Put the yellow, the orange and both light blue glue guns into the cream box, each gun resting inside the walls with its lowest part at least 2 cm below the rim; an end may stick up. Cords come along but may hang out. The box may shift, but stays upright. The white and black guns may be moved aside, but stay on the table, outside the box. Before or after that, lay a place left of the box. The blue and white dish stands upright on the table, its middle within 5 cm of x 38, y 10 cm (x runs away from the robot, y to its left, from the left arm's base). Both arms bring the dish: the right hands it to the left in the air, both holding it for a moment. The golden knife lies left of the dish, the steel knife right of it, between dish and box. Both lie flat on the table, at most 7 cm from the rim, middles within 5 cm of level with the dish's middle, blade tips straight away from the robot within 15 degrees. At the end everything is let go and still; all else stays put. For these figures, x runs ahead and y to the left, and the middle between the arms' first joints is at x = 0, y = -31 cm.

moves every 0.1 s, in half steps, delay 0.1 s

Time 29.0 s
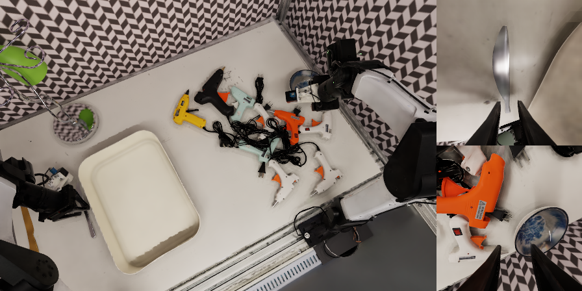C572 R578674345497596526489473596046 L400683257536591482586474544026

R503532530509500500500 L512408495512500508500
R501530530509500500500 L512402495514498512500
R502528519 L515394496523498521506
R504520506 L519402498528496525506
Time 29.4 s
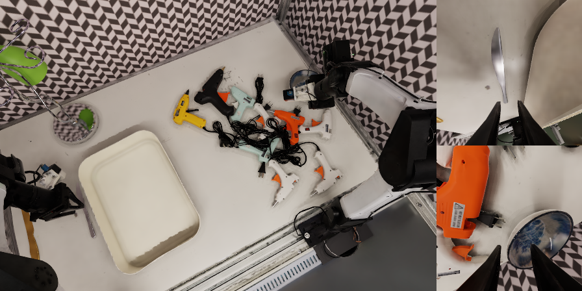C572 R577679349497596529489471595046 L401675257533593486587476542027

R504512502 L521414502532494530506
R504510497 L512420513538494532500
R504510496 L501440516531494527500
R504510496 L493448519530494526500
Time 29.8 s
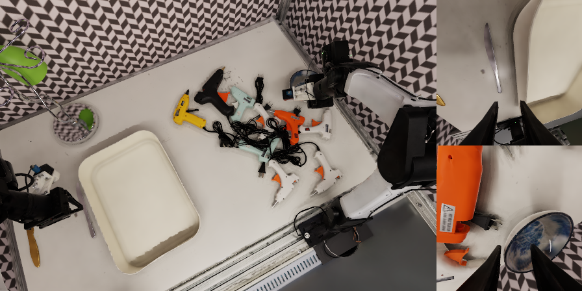C572 R577679350497595530489470595046 L406664255523597498589480540034

R504508496 L493456519526494524500
R504506497 L497456514526494524500
R503504499 L496450513524496523500
R503504499 L491454513521496520500
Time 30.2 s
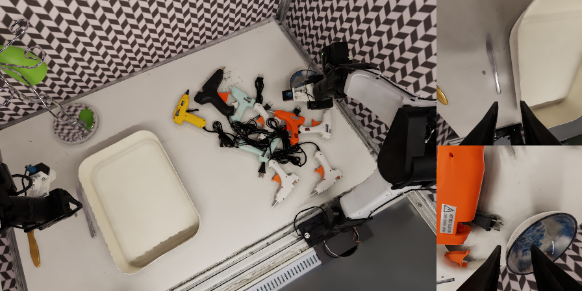C572 R578680350497595530489470595046 L407661256515599507590483539034

L489458513520496519506
L491464509518496518506
L494460508518496518500
L495454511520496519500
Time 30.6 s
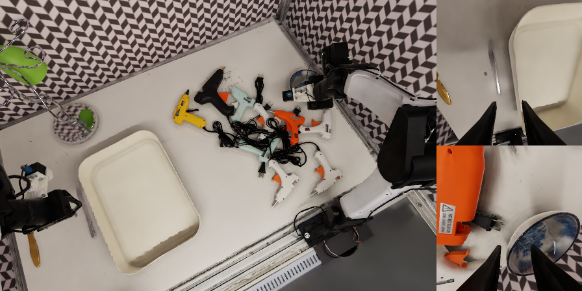C572 R578681350497596529489470595046 L407658257510599513591485539039

L493458510518496518500
L491466509515496514500
L489472508512496513500
L489474508511496510500
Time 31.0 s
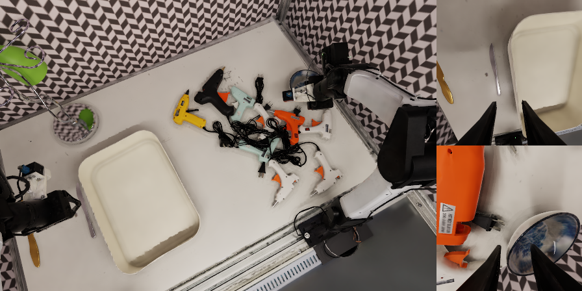C572 R578681350497596529489470595046 L408656257507598517591487539039

L490474506509496509500
L491474504509496509500
L494476504507498508500
L494482504506498505500
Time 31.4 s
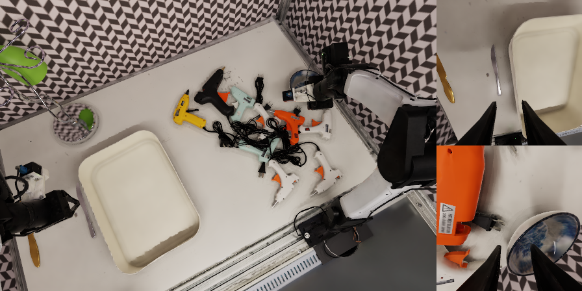C572 R578681350497596529489470595046 L407654257504598518591488540039

L496492503
L496498503
hold
hold
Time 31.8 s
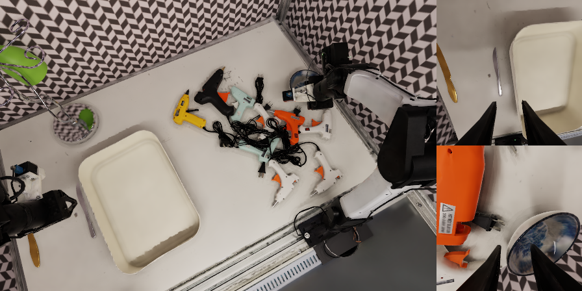C572 R578681350497596529489470595046 L407653258502598521591489540039

hold
R500500500500500500460
R500500500500500500460
R500500500500500500474
R499498502500500500494
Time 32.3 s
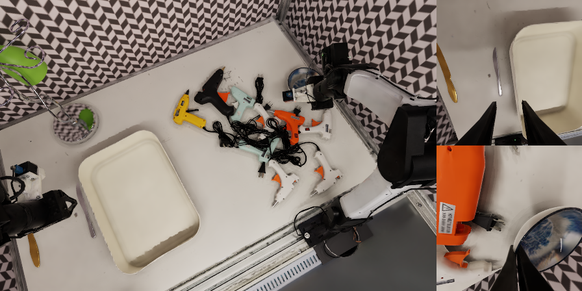C572 R578681350497596529489471595005 L407653258502598521591489540039

R499498502500500500495
R499498502500500500495
R500472500
R499446502
R499422502
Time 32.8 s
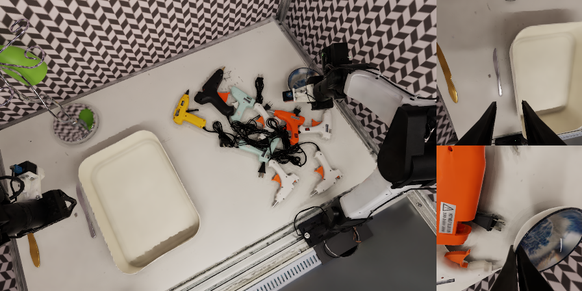C572 R578681349497596528488472595005 L407652258502598521591489540039

R498404508
R499416511508500502495
R498434508510500503495
R500450504511500501495
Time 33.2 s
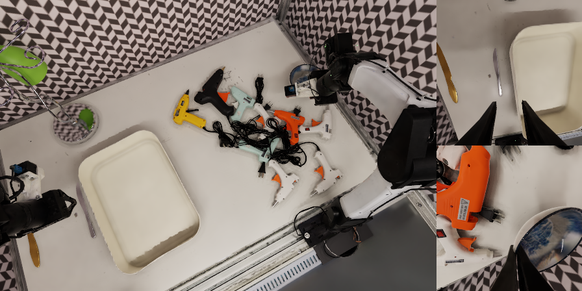C572 R578674349498597525488475596005 L407652258502598521591489540039

R498456508511500501495
R498454513513500502495
R499454515514500503495
R498456517514500503495
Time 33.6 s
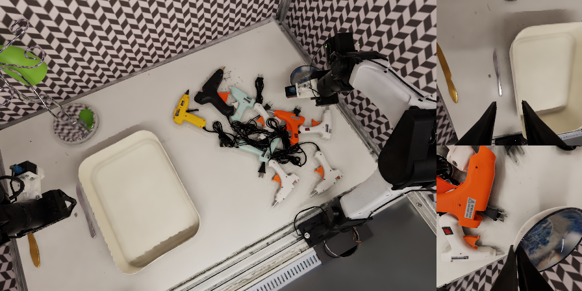C572 R578673348498597523488476596005 L407652258502598521591489540039

R499466515511500501495
R497484510
hold
R499508497
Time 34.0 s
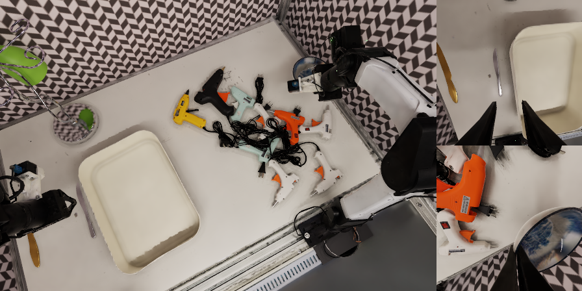C572 R578667350497595530489470595005 L407652258502598521591489540039

R499508497
R498508499
R498508499
R498508499
R499508497
R499508497
R498508499
R498506499
R501506498
R501506498
R501506498
R499506497
R501506498
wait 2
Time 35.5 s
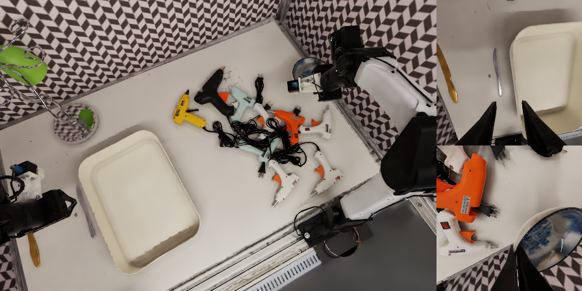C572 R578668350497596529489471595005 L407653258502598521591489540039

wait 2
R478488482500490500495 L528494512501504498500
R457474465500480500495 L554486522501506494500
R456468462500480500495 L557484524501506494500
R445450454502474501495 L568478525502504492500
R441440453504472502495 L572480522500502491500
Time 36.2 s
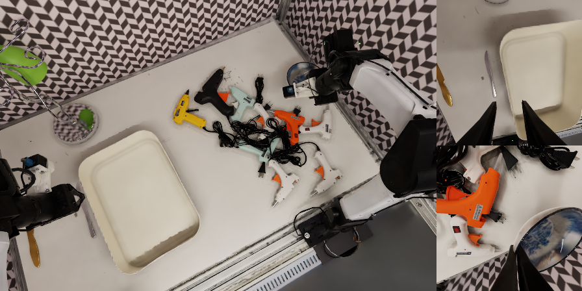C572 R573668346496596526482474595005 L413651262504597522593488536039

R434438445504468502495 L582478523501502489500
R451452455501476503495 L564480516500502491500
R451458451501476503495 L560480514500500491500
R448460447499474502495 L565478517500500491500
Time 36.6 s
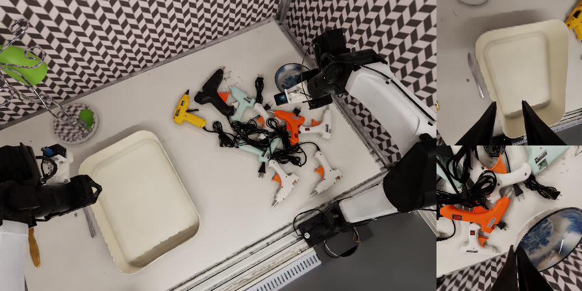C572 R564662340492596526469473591005 L424648267509597522593484532039

R438454440499470502495 L579476521501502489500
R451458451501476503495 L564484516498502490500
R451460451501476503495 L560486514496500489506
R447460449504474502495 L564488516496500489506
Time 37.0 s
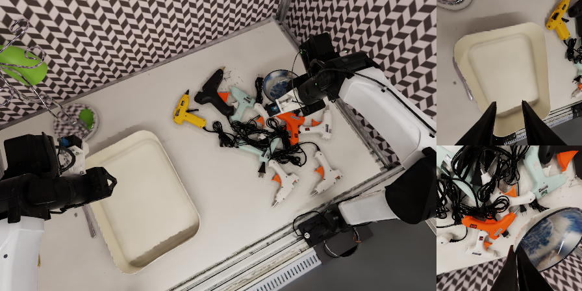C572 R555659333489597523457475587005 L434645271513596524594481528041

R437458442504470502495 L576484522497502487500
R450462453504476502495 L564488514498502490500
R454466453503478504495 L562486515498500490500
R450468453501476503495 L564486516496500489500
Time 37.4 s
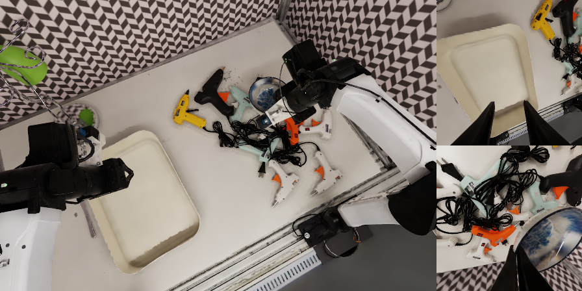C572 R546656325486597520445475580005 L444642275517595524594476525045

R438466445503472504495 L575482524496502489500
R449466454503476504495 L562488515497502492500
R450464457504478504495 L552492508496500491500
R446464455506476505495 L546492507495500493500
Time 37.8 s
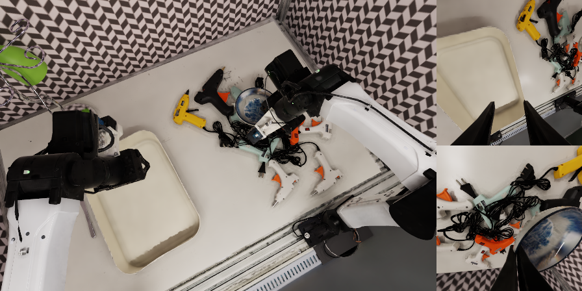C572 R537656318484597516435478572005 L454640279522595524594473522045

R436462450506472505495 L551488514497502492500
R448462461506478505495 L544492511496502494500
R451462464505480507495 L527498500
R448466461504478506495 L509500496
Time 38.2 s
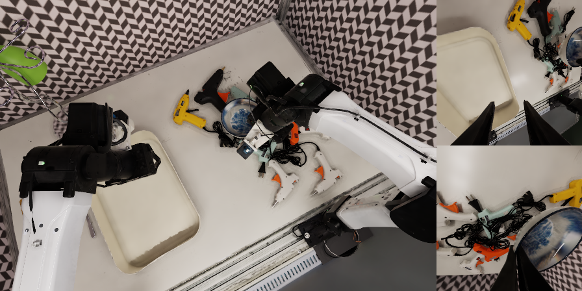C572 R528655310482597513425478562005 L461638282525594524593470521045

R436468450504474506495 L504502493
R446470460503478504495 L503502495
R446476460501478503495 L503502495
R445482459499478502495 L502502496
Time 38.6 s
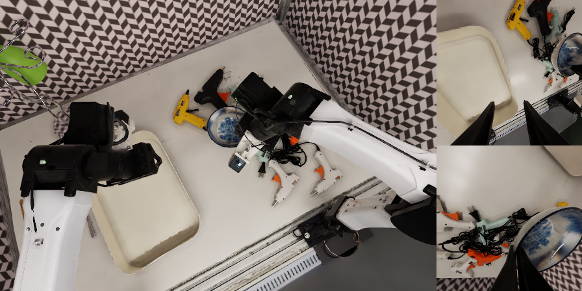C572 R520653303478597512418475552005 L461638281525594523593470522045

R434484449499474502495 L502502496
R447484458499478502495
R448482461499480502495
R450480462499480502495
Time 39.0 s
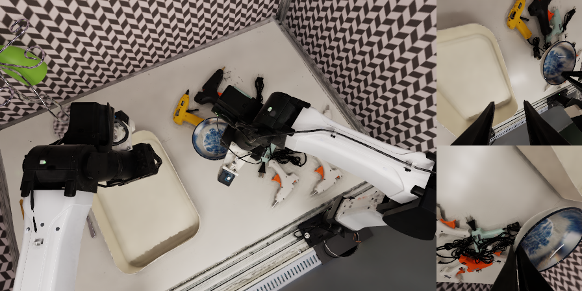C572 R511653296478597508412476541005 L461638281525594522593470523045

R445480459498478504495
R447482458498476504495
R467484472499484502495
R473484478499488502495
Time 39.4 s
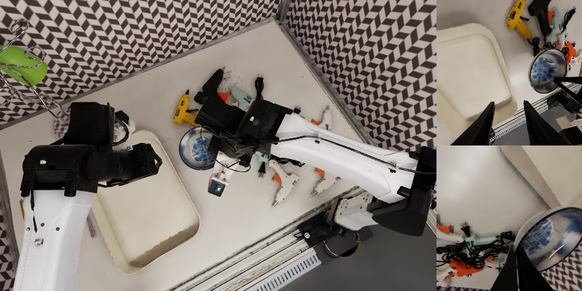C572 R503652290477597505408476532005 L461638281526594522593470523045

R477484479499488502495
R475482479501488503495
R475484479500488504495
R479484480498490504495
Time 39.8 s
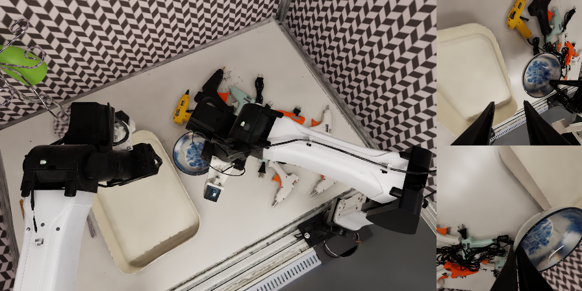C572 R500652288477597504407477527005 L461638281526594522593470523045

R479484483498490504495
R479484485498490504495
R480484481498490504495
R484484483499492502495
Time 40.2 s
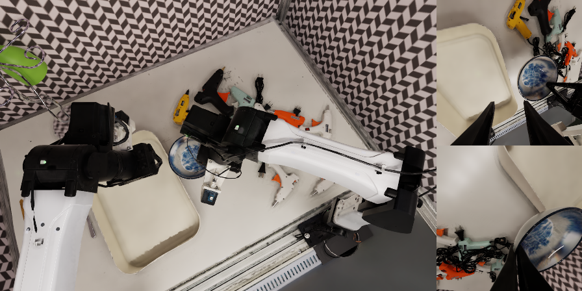C572 R497652286477597503406476524005 L461638281526594522593470523045

R488484487499494502495
R491484491
R494486495
R495486493
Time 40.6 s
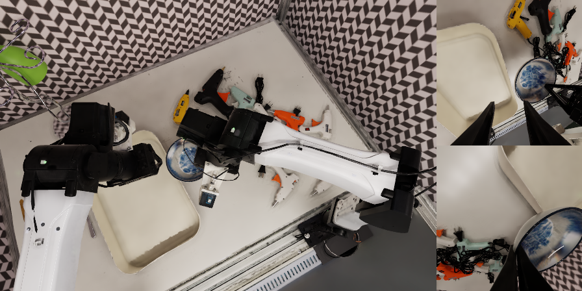C572 R496652285477597502405477522005 L461638281526594522593470523045

R494486495
R496486496
R497492496
R500496496
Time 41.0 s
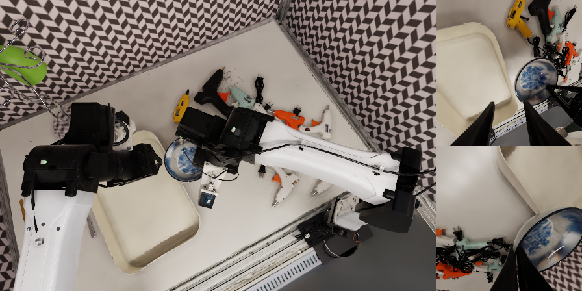C572 R495650285476597502405476521005 L461638281526594522593470523045

hold
hold
hold
hold
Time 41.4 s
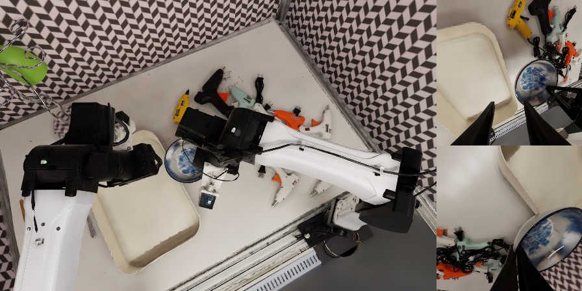C572 R495650284476597502405476521005 L461638281526594522593470523045

hold
L516514504500500496500
L530530508498500490500
L528526507498500490500
L525522517503498490500
L520522523505496494500
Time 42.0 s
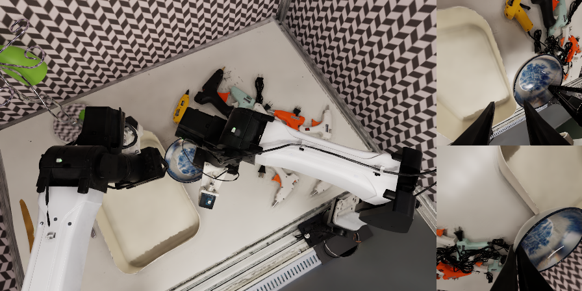C572 R495650284476597502405476521005 L465642280529594518592468523045

L519530521504496493500
L515522519504498496500
L510516521506498496500
L507514521505498498500
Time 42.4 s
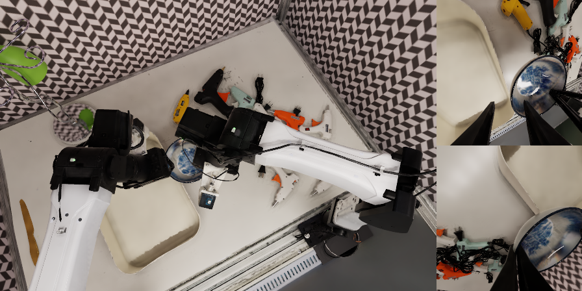C572 R495650284476597502405476521005 L467647280531593518591466524045

L508518520
L509518518
L508522515
L505522516
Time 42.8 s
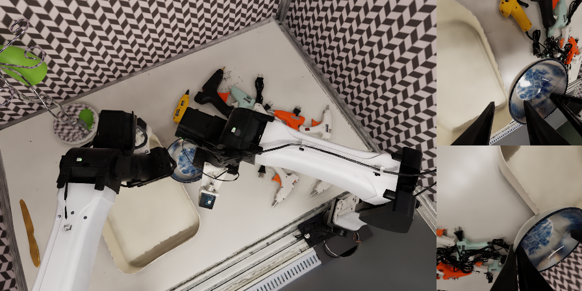C572 R495650284476597502405476521005 L469649282531593519591465523045

L504518515
L502512514
L503508513
L501506512503498499460
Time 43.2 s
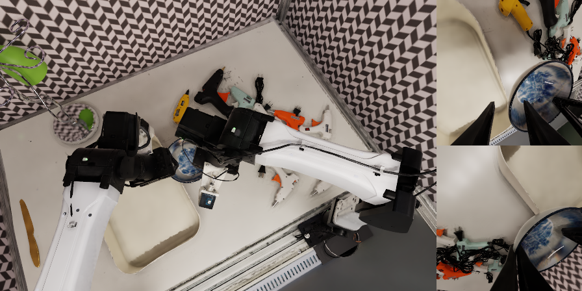C572 R495650284476597502405476521005 L469651282531593519591465524045

L499506511503498499460
L500506509503498499475
L496506507502500501493
L496504507502502501493
